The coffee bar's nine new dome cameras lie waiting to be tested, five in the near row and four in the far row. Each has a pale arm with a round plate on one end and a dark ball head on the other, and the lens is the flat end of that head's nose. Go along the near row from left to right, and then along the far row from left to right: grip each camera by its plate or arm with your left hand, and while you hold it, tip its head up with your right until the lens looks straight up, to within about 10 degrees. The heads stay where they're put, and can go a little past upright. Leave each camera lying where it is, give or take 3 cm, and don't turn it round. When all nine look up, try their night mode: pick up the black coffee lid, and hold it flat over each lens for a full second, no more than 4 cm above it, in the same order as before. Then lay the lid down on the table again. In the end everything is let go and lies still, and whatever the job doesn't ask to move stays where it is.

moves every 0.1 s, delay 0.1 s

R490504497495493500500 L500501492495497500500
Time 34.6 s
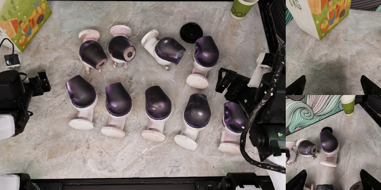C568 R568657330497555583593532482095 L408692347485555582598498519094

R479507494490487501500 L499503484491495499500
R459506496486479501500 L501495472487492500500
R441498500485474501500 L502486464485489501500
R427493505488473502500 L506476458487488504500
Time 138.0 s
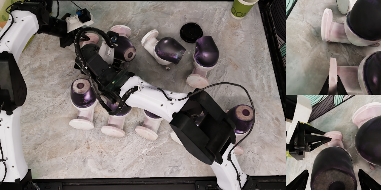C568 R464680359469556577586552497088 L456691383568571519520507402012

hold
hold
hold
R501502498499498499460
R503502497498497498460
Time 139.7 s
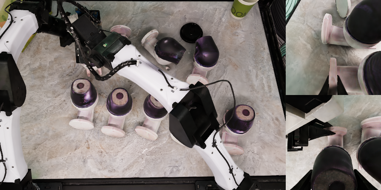C568 R463677361472581552596522519070 L457689383569569519520506402012

R496509501499497500490 L498506502
R496510501499497500490 L498506502
R496510501 L498506501
R497509501 L499507500
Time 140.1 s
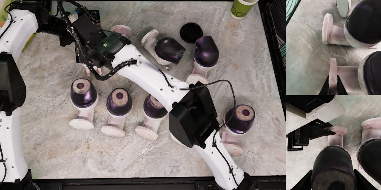C568 R462677361471580552595522520070 L456689383568570519520507402012

R498507500 L500505500
R499505500 L501503500
hold
L501497500
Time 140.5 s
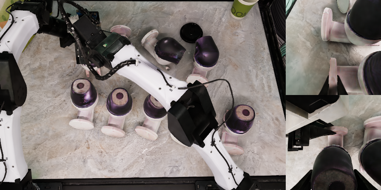C568 R462679361470581550595522521070 L456691383568571519520507402012

L501497500
L501497500
L501497500
L501497500
L501497500
L501498500
L501498500
R498496503501501502514 L501498500
R495492507503501503511 L501498500
R492477509511505510509 L501498499
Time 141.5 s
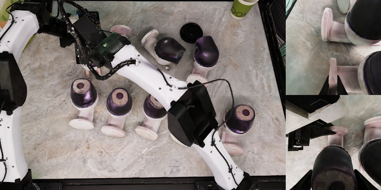C568 R462678362470581551595522521076 L456691383568571519520507402012

R492466511518509515500 L501498498
R499469508523515514500 L502499496
R500462507529520515500 L503499496
R501466506531522514506 L502499496
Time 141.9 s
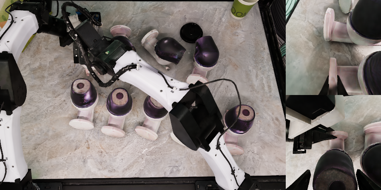C568 R461677363468572562595526519081 L455691384568571520520509402012

R505477504530523511506 L502499496
R507495501522519506505 L502499496
R509509497514514501500 L502499497
R509504499508510501500 L502499497
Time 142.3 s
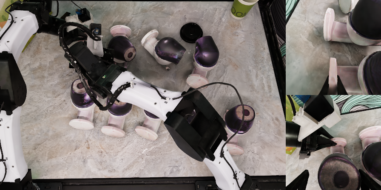C568 R460677362475554581595527512087 L455691384568571520520509402012

R510502501505508501500 L502499497
R510502502503506501500 L501499498
R509505501502505500500 L501499498
R509507499501505499500 L501499499
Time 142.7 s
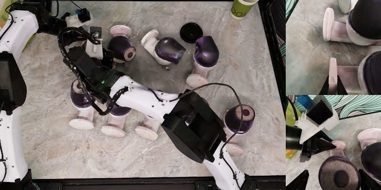C568 R460676362477548584595528510088 L455691384568571520520508402012

R509507499500504499500 L501499499
R507506498500504499500
R504503499
R502499499
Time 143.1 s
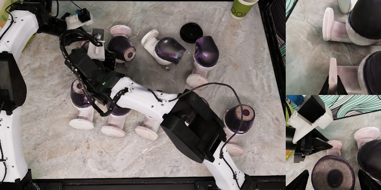C568 R462677362480548585596527507088 L455691383568571520520508402012

hold
hold
hold
hold
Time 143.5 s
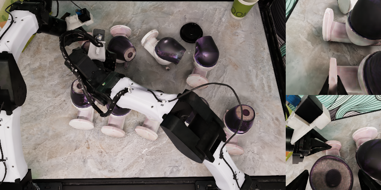C568 R463678362481548586596527506088 L455691383568571519520508402012

hold
hold
R499501499499498499461
R498502498498497497461
R500507498494492489479
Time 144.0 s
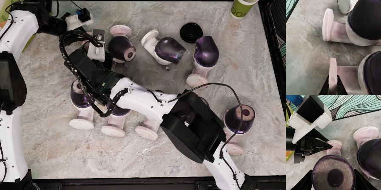C568 R462677362481548586596528506070 L456691383568571519520508402012

R502511498491487481480
R500510498488480472480
R496511497487475467490
R492507500491479473490 L498500502
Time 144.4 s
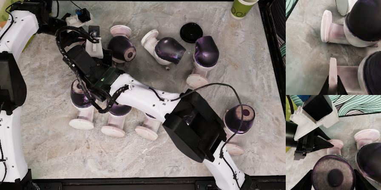C568 R462677362479555581598516514070 L456691383570570518520506402012

R488503502496484482490 L497501502
R491503502498490489490 L497501502
R494503502499493494490 L497501502
R496503503499495496490 L498501502
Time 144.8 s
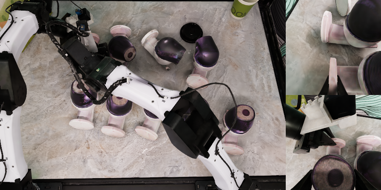C568 R460677362480562576597500526070 L456691383570569518520506402012

R496502503499496497490 L498501502
R496502503499497498490 L498501502
R496502503499497498490 L498500502
R497501502
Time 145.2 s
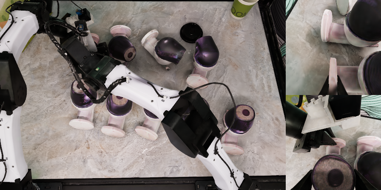C568 R460677362480563575596498527070 L456691383569570518520506402012

R497500501
R497499501
R498499501
R498499501
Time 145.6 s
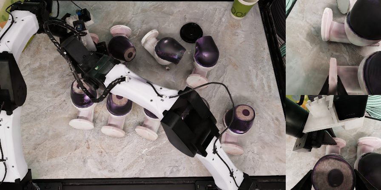C568 R459677363479563575596496529069 L456691383568571519520506402012

R498499500
R498499500
R498499501
hold
R498499501
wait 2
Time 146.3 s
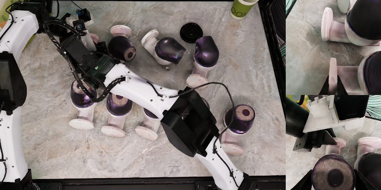C568 R459677363479563574595497530069 L456691383568571519520506402012

hold
R501499499500500500526 L500500500
R502499497499500499526 L499501500500500500490
R504489494500500499520
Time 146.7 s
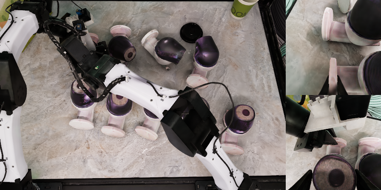C568 R458677363478563574595498530084 L455691383567571519520507402012

R507479492500501499500
R512470484498502499500
R515461476496503499500
R523448472490508507500
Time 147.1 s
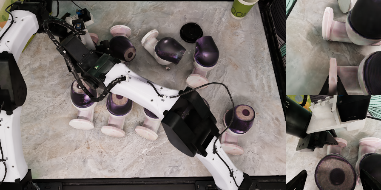C568 R459676362478564573595498530094 L455691383567572519520507402012

R530439472485513515500
R539447480483518523500 L500493499501500499537
R546460486482522527500 L500486499502500499537
R552483496483526529496 L499483497501500500527
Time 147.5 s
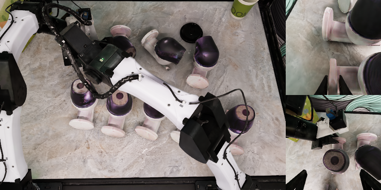C568 R462659356472567569596519521094 L455691383567571519520507402034

R552502500484528529500 L497480494
R544516500487527528500 L492474492498500500500
R536516500491527529500 L488471490496500500500
R531511501495527530500 L488453498501499498500
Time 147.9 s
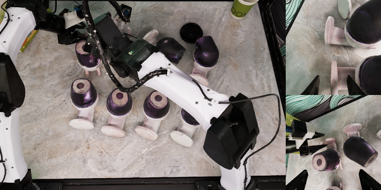C568 R477660358471569566588546490090 L455684383568570521520509403048

R529504502499529532500 L491441504506497497500
R526500504503530534500 L511431511513497494500
R525500504505532536500 L530425516518496491500
R522501502506531535500 L552468513508498490500
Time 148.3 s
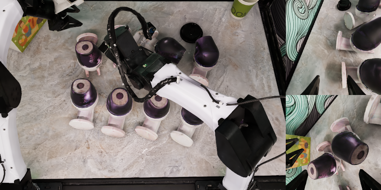C568 R485669358470563571562570464090 L454662388570564532525521405048

R520501501507530534500 L570513510498501490500
R518504501507527529500 L565550503485503493500
R517508501506524524500 L549574498477503496500
R514509500504517515500 L525571504479501500500
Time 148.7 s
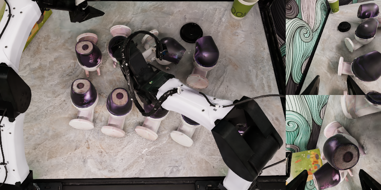C568 R490674358472554579532583455090 L474659388577557530521521405048

R513513498501512507500 L508554508485499501500
R513513497500508501500 L500530506492498501500
R513516495499506498500 L499518501494499501500
R513518494498505495500 L499517499494499501500
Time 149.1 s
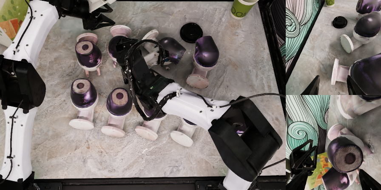C568 R490673360473547584516588456090 L479671390577559522520511403048

R512518494497504494500 L499517500495499501500
R512517493497503494500 L499522500494499501500
R512517493497503494500 L498525499494499502500
R510515494497503494500 L498524499494499502500
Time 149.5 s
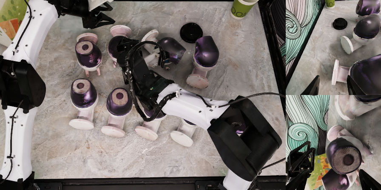C568 R491674359474547584516588455090 L479670390578559523520511403048

R507509496498502496500 L498519499495499502500
R504505497499501497500 L498513499496499501500
R503505498 L498507499
R502504498 L499502500
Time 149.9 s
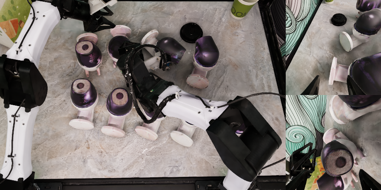C568 R493677358478549584518587454090 L479675390577561520520506402048

hold
L499497502
L499497502
L499497502
L499497502
L499497502
L499497502
L500497501
L500497501
L501497501
L505509508504499500500
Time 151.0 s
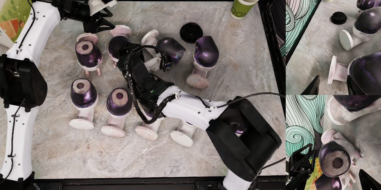C568 R494677358478550584519586453090 L478676390577561520521505402048

L508521516506497501500
L513531514504498501500
L517534509501499500500
L519533503498501500500
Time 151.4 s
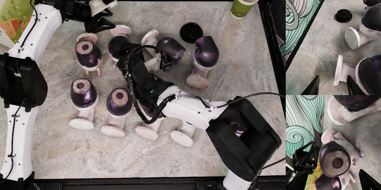C568 R494677358478550584519586453090 L479680394576561524524509403048

L519534497496502500500
L514526496496501500500
L508514497
L505507498
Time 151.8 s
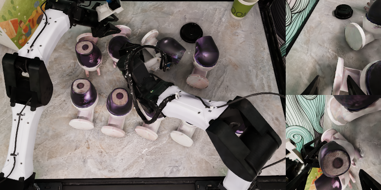C568 R494677358478550584519586453090 L483688394576561522523507403048

L504507498
L504506497
L504506497
L504505497
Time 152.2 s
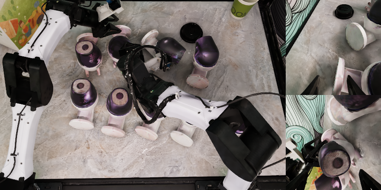C568 R494677358478550584519586453090 L483689394576561523523507403048

L504501498
L503500498
hold
hold
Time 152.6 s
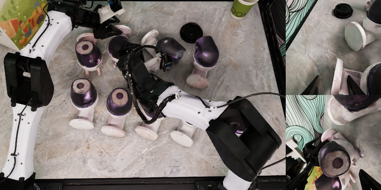C568 R494677358478550584519586453090 L484690393576561522523506403048

L499498500
L499497501
L499497501
L499497501
L499497501
L499498501
L500497501
L501490501502500500463
L501483501504500499463
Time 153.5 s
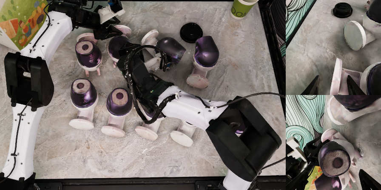C568 R494677358478550584519586453090 L484690393576561522523506403039

L498489500502501500478
L496496498500501500495
L491493497501502500494
L488490496501503499494
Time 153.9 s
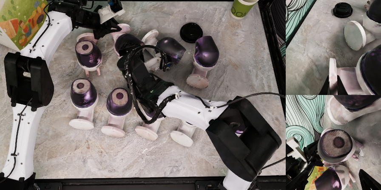C568 R494678358478550584519586453090 L484690393576561522523506403012

L485493495501503500489
L482496496500503500490
L485497497
L488498497
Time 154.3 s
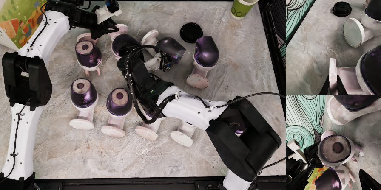C568 R494678358478550584519586453090 L481690393577561520521506402012

L492498498
L494498498
L494498498
L494498498
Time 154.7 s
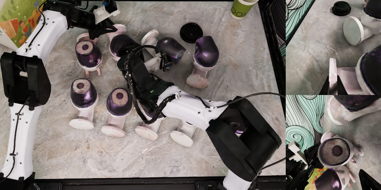C568 R494678358478550584519586453090 L480690393577561520521506402012

L494498498
L495498498
L496498499
L498498499
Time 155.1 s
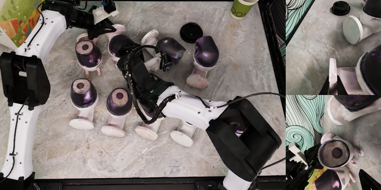C568 R494678358478550584519586453090 L479690392577561519520506402012

L499497500
L499498500
L499498500
L500498500
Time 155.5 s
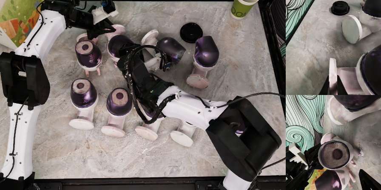C568 R494677358478550584519586453090 L479690392577561519519506402012

L500498501
hold
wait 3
R501500508500504505500
R501500516501507510500
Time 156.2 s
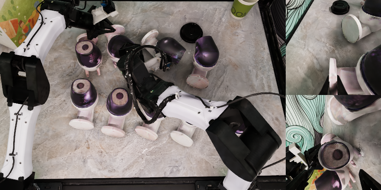C568 R493677358478550584519587453090 L479690392577561519519506402012

R500505522500510513500
R499510526499511514500
R500511526499510511500
R500509524499509509500
